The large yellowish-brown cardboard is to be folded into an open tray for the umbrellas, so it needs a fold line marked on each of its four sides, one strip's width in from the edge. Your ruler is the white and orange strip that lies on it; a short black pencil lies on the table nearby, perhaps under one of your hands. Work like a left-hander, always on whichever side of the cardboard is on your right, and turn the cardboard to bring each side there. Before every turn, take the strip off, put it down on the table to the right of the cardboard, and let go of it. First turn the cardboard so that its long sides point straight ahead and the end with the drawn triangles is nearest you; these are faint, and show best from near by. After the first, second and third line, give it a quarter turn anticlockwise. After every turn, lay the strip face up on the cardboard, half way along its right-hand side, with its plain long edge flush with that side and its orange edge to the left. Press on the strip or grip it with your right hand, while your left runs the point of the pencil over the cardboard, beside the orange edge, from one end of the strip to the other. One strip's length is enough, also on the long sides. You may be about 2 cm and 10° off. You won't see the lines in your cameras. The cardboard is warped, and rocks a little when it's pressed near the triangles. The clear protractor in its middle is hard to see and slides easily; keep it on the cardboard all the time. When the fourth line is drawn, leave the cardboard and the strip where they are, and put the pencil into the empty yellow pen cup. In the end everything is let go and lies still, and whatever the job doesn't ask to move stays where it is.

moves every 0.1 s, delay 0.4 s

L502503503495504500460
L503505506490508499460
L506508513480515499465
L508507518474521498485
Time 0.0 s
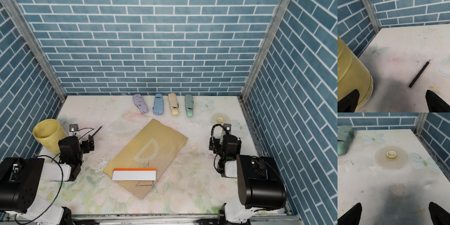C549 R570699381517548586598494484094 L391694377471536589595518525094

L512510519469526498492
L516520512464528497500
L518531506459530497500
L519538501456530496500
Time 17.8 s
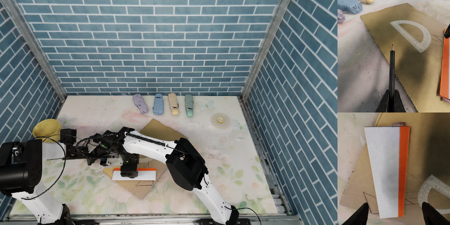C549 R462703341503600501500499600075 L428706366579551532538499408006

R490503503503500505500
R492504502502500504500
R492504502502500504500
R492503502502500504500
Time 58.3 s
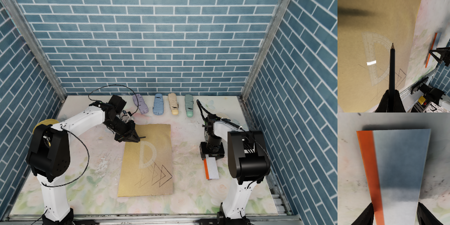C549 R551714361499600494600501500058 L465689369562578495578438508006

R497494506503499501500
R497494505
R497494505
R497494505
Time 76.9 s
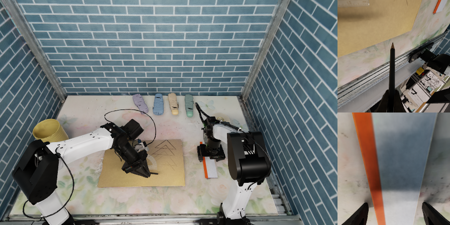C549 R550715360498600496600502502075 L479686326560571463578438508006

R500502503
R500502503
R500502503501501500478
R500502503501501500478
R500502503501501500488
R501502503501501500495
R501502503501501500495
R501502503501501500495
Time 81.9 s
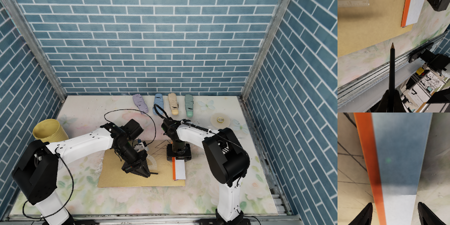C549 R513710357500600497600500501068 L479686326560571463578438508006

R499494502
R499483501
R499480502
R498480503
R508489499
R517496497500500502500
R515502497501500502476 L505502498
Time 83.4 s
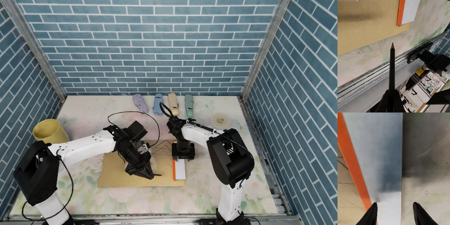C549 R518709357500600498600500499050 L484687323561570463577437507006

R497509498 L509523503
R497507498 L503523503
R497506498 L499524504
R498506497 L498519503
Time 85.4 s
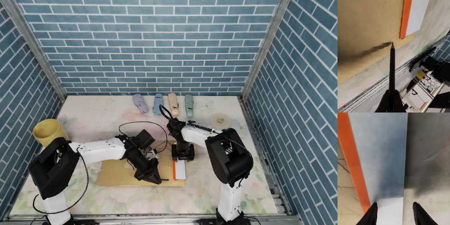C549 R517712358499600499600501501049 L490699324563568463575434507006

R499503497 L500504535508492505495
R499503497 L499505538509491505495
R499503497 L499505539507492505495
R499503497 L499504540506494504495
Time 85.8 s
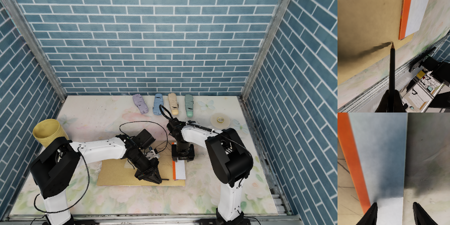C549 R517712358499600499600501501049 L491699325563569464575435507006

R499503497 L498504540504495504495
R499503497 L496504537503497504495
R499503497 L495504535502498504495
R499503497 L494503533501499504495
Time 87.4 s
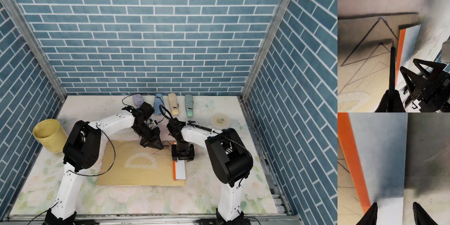C549 R517712358499600499600501501049 L492700366565572476576435508006

R499503497 L496502500498500503495
R499503497 L496502500498500503495
R499503497 L496502500498500503495
R499503497 L496502499
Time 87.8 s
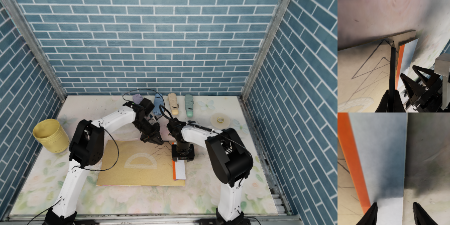C549 R517712358499600499600501501049 L492701372564574477577436507006

R499503497 L496502499
R499503497 L496502499
R499503497 L497501499
R499503497 L498502499
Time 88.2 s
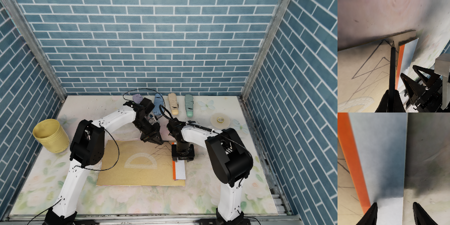C549 R517712358499600499600501501049 L492701373563574476577436506006

R499503497 L498502499
R499503497 L499502499
R499503497 L499502498
R499503497 L499502499
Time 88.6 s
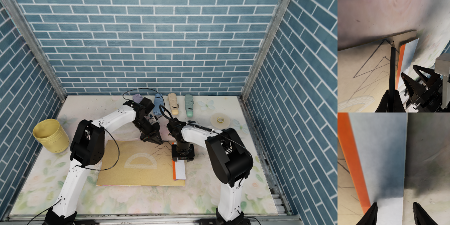C549 R517712358499600499600501501049 L491701373563574476577437507006

R499503497 L499502499
R499503497 L499502499
R499503497 L499502499
R499503497 L499502499
R499503497 L499502499
R499503497 L499502499
R499503497 L499501499
R499503497 L499501499
R499503497 L499502499
R499503497 L499501499
R499503497 L499501499
R499503497 L502495498503497501495
R499503497 L505489497506494501495
R499493497 L505478496511491501495
R499483497 L504467497514488502495
R499478498 L494464505513490501495
R498474499 L487461516512494497495
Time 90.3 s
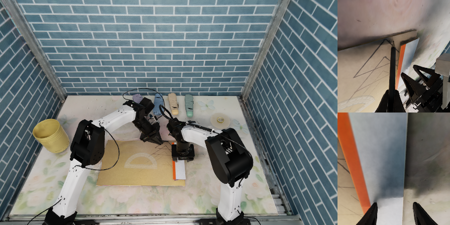C549 R517712358499600499600501501049 L491701373563574476577437507006

R495476502501501503526 L482460523510498494495
R491478503502501505526 L476458525510500492495
R488479504502501507514 L482456522511502491495
R486478506503501508500 L492455518512504489495
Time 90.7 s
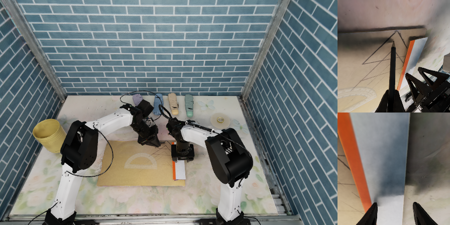C549 R517711357499600497600501501049 L488700369557581485582444512006

R488479507503501506500 L505456512513506489495
R492481506503501505500 L513457510513506488495
R494482506503502504500 L517458510514506488495
R497483505503502503500 L517459511514505487495
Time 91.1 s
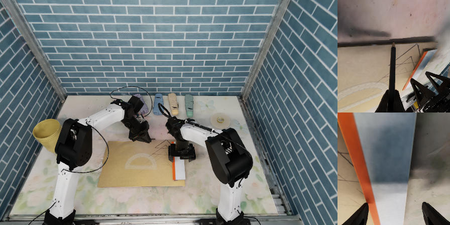C549 R515710356497600495600503502075 L476699374555583487583448518006

R497483505503502502500 L518460511514505487495
R498484505504502502500 L518460512514504487495
R498485505503502502500 L517461510512504488495
R499488503503501502500 L515467509510503490495
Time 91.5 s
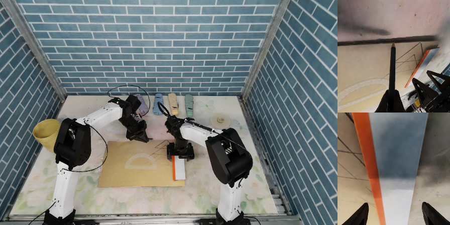C549 R513709357494600495600506502075 L474698374554583486584449518006

R499492502 L510479506507502493495
R500497501 L505495502502501497495
L502505499
L500508498
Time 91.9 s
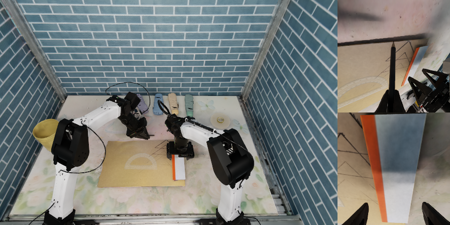C549 R513707357493600496600507502075 L475694375557581489582444513006

L499508498
L499508498
L499508498
L499507498
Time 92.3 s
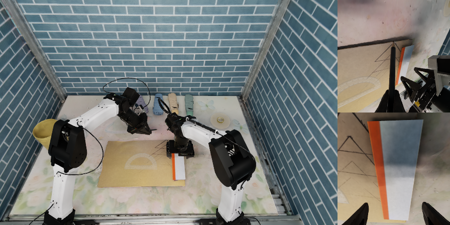C549 R512704358492600498600508502075 L478687378563578494578437507006

L499507499
L499507499
L499507499
L499506499
L498505499
L499503499
L499502499
L499501499
L499501499
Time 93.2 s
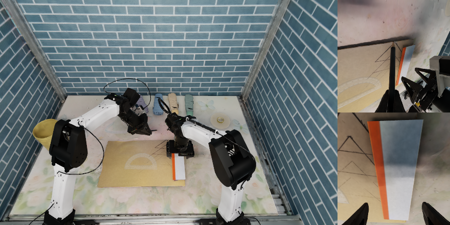C549 R512704358492600498600508502075 L478688378563578493578438508006

R502512501
R503522503
R503526502
R502527501
R501523501
R500520501
R500515501
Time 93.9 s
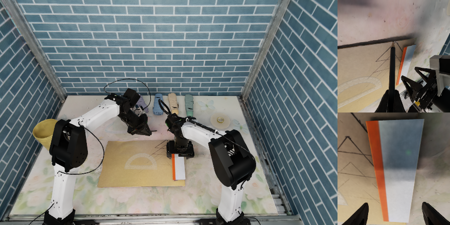C549 R513706358492600498600508501075 L478688377562578493578438508006

R501512500
R501510499
R502510498
R502510497498499498500
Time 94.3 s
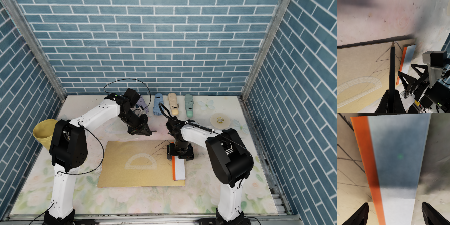C549 R513711358492600499600508501075 L478688377562578493578438508006

R503510497498499498500
R502508497498499499500
R502505498
R501503499
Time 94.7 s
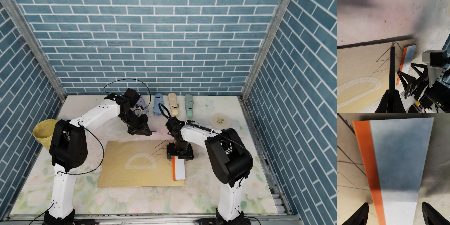C549 R513712359491600499600509501075 L478688377562578493578438508006

R501502499
R501502498
R501502498
R501502498
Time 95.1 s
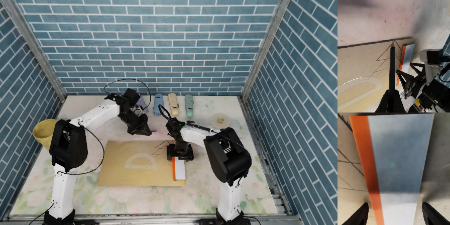C549 R513713358492600498600508501075 L478688377562578493578439508006

R501502498
R501502498
R501502498
R501502499
R501502499
R501501499
hold
R501501499499500499479
R501501500500500499479
R503501500500500498488
R504501500500500497495
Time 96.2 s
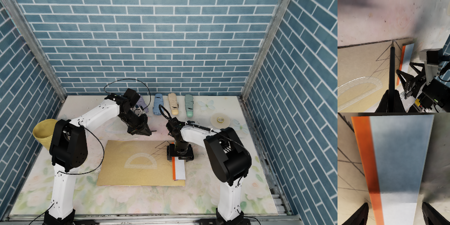C549 R513713359491600498600509502075 L478688377562578493578439508006

R504501500500500497495
R504501500500500497495
R505494500500500497505
R505488500
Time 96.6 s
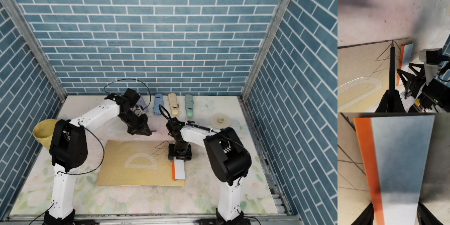C549 R512713359489599498599511502058 L478688377562578493578439508006

R516477502500500496500
R527466503500500496500
R542467508502501496500
R552469512504501497500
R557474513505499497500
R558479511505497497500
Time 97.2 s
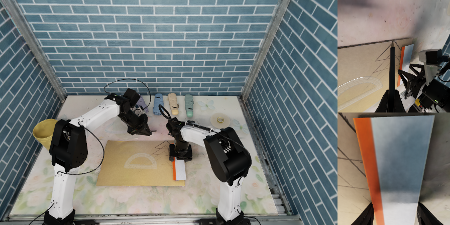C549 R513713358491600496600509502058 L478688377562578493578439508006

R557486509505496497500
R556489509505496497500
R538496509506495498500
R520502510507495499500
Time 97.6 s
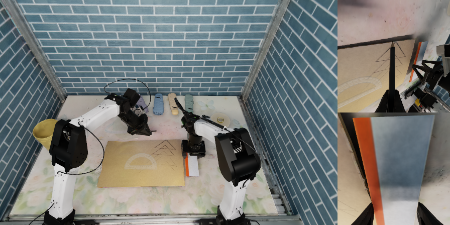C549 R528709360495600494600505498058 L478688377562578493578439508006

R504505510507495499500
R499505512507496500500
R498500513507498500500
R498497512506499500500
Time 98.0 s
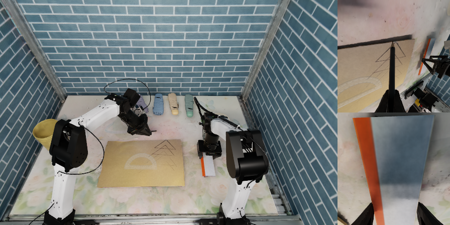C549 R548711360498600491600502497058 L478688377562578493578439508006

R498495511506499500500
R498494509505499500500
R499493508505499500500
R499493508504499500500
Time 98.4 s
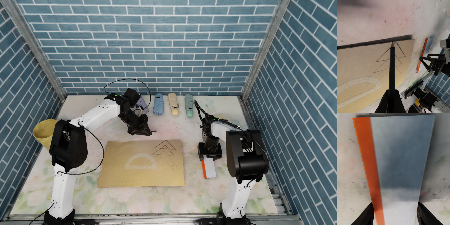C549 R549714361498600493600502500058 L478688377562578493578439508006

R499493507504500499500
R499493506503500499500
R499493506503500500500
R500493505503501500500
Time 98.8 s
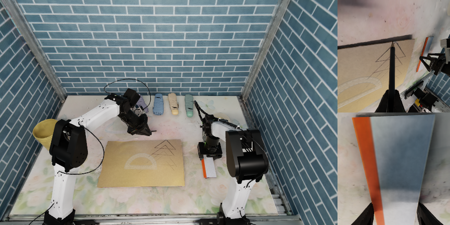C549 R548715361498600495600502501058 L478688377562578493578439508006

R500493506503501500500
R500494505
R500495505
R500497502
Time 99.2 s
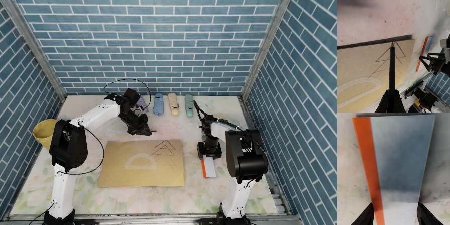C549 R548715362498600495600502502058 L478688377562578493578439508006

hold
hold
hold
hold
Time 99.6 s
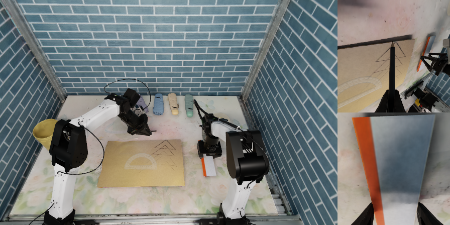C549 R548713363498600497600502502058 L478688377562578493578439508006

R500504500
R500507500
R500507499500500500515
R500507498499500500515
R500507496498500500511
R500507495
R500507495
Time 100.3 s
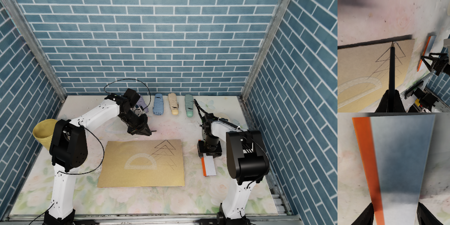C549 R548713363498600498600502501058 L478688377562578493578439508006

R500507495
R500496495
R501485495
R500472496
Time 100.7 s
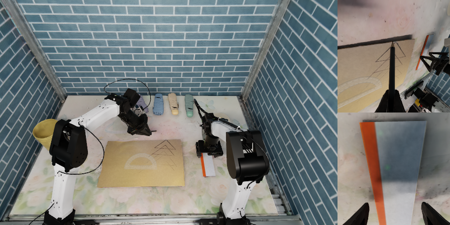C549 R548713364498600499600502501073 L478688377562578493578439508006

R500460498500499501500
R485457488508485508500 L495503503507506497495
R471461473514471515500 L490505505513513495495
R455477459517458520460 L482508510525525491495
R444491456519451524460 L477502518536534486495
R439500461521449526460 L473500523544541482495
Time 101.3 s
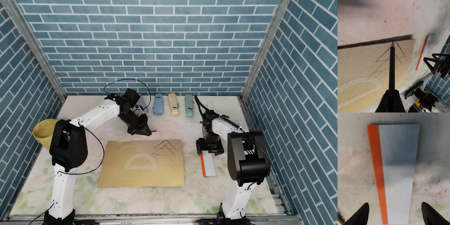C549 R548707364498600500600502502073 L478689377562578493578439508006

R437500465524448527465 L474496524549545480495
R436496468527448529475 L477494523551549478495
R434493468528448530500 L479496521552550478495
R434491467528448530500 L479503519551551479495
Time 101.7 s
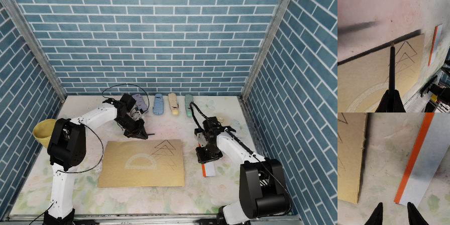C549 R538700349480597510592515537030 L471697378563577491575436483006

R434490465528448531500 L478508518550551480495
R435495465527450530500 L479508516549551479495
R437500464527452530500 L479507513549550479495
R454508478521466524500 L486510505538540482495
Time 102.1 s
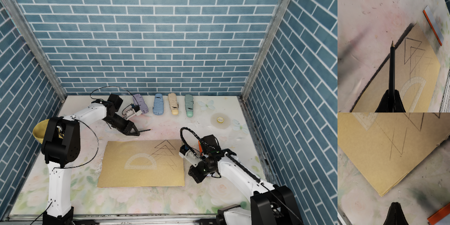C549 R523702337455589512564522574000 L462698385571570493550442436006

R470514492515480518500 L492514499527529486495
R482509504511490513500 L499512495516518489495
R486504508510494511500 L502508496509510492495
R488499507508495510500 L502504499505505493495
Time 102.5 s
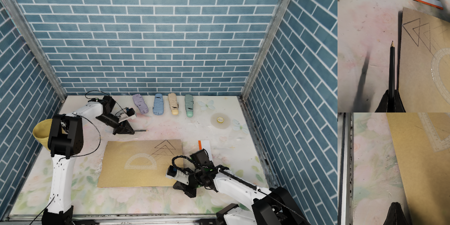C549 R506705323432573500516515598000 L455705393577563488505475403006

R490501504506496508500 L502505500503503494495
R492501501504496507500 L502507499501501494495
R495503499503496505500 L501508499500501495495
R497503497501497503500 L501504499499500495495
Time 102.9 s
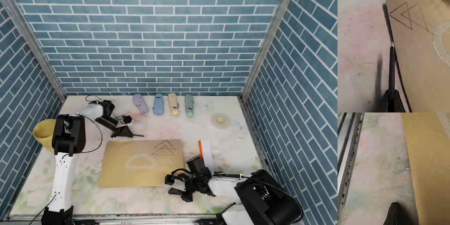C549 R501713320426567496501508600000 L453711393578560482480496402006

R499503496500497502500 L501500500500500495495
R500503495 L501500500500500495495
R500503495 L501500499499500495495
R501503495 L501500499499500496495
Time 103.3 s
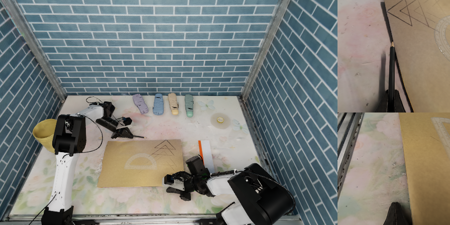C549 R499713322422563497499503600000 L453714393578560482478498402006

R501503494 L500500499499500496495
R501503494 L500500499499500497495
R501503495
R502503495
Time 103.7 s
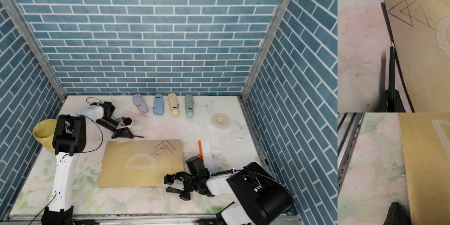C549 R498713322422562497499503600000 L453714393578559482478499402006

R502503495
R502503496
R502503496
R502503497
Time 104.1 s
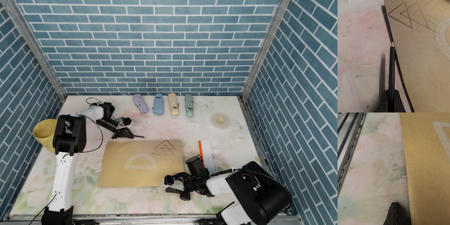C549 R498713322421561497497501600000 L454714393580557482478500402006

R502503497
R502502501 L499500497
R502500506499501499500 L498500495
R506500512499502500500 L493500492499497500495
R509500517500503501500 L489500491500494501495
R514500526501506502500 L483501488501490503495
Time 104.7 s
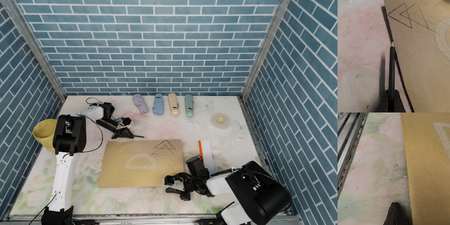C549 R498713321421561496496502600000 L454714393580557482478500402006

R516500533503507502500 L478501490501487504495
R518500539505510503500 L475501492502484505495
R519501543506512502500 L474501494503482505495
R518500547508515502500 L475501492503476507495
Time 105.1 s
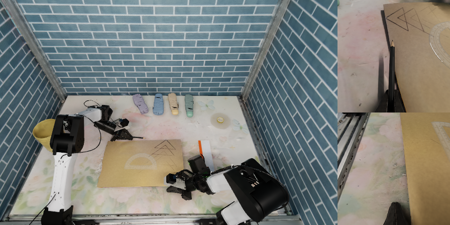C549 R500713322419558494497506600000 L452714390584552483482498402006

R518501552510516501500 L476501492503472508495
R516501556511514498500 L478500492503471508495
R516500559511511496500 L479500496503471507495
R515501563511509493500 L480500496503475505495
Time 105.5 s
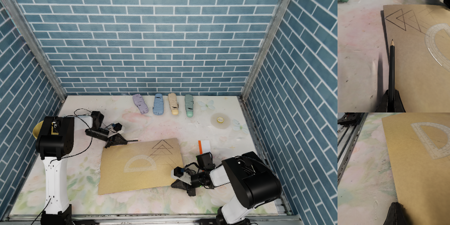C549 R505713328414551497504513599000 L445714383586550495497497400006

R514501561511507492500 L481500494503478504495
R511501555509504493500 L483500489503485502495
R509501551508503494500 L485500485503489501495
R507501550507503494500 L489500480502496500495
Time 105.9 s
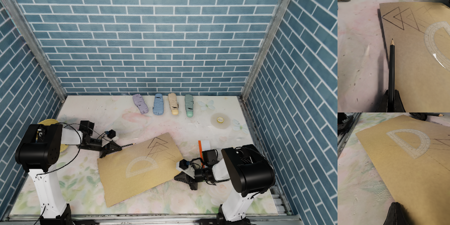C549 R508713338412547505512513598000 L439714374584552516521497402006

R505501549507503494500 L492500476502500499495
R503501549507502494500 L497500471501506500495
R501501549507502495500 L500500467501510501495
R499501549506503495500 L505500463500511502495
